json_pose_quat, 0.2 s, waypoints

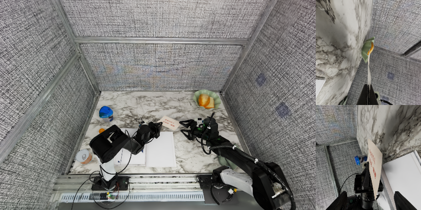R 279 -117 152, 55 74 -38, -35 -21 -92, 66. L 332 11 106, 74 -64 -19, 31 7 95, 1. Camera -141 52 868, 64 -2 -77, -2 -100 2
{"right": {"position": [0.279, -0.117, 0.152], "rotation": [0.542, -0.765, 0.321, -0.135], "gripper": 0.066}, "left": {"position": [0.332, 0.011, 0.106], "rotation": [0.606, 0.655, 0.410, 0.189], "gripper": 0.001}}

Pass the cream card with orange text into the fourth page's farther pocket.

{"right": {"position": [0.285, -0.116, 0.176], "rotation": [0.567, -0.747, 0.305, -0.163], "gripper": 0.065}, "left": {"position": [0.335, 0.016, 0.134], "rotation": [0.644, 0.615, 0.415, 0.185], "gripper": 0.000}}
